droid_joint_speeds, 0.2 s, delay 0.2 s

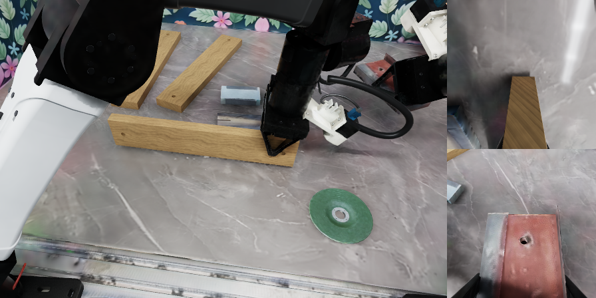R joints 2 68 37 -10 -14 -14, 341 -252 129, 71 28 -65, 38 -92 2, 62. L joints -55 134 117 -76 -3 41, 261 -53 46, 0 9 -100, -99 11 1, 19. Camera -104 28 419, 69 1 -73, 4 -100 2

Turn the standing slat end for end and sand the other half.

[0.00, 0.00, 0.00, 0.00, 0.00, 0.00, 0.78, 0.55, -0.06, -0.03, -0.10, 0.08, -0.87, 1.00]
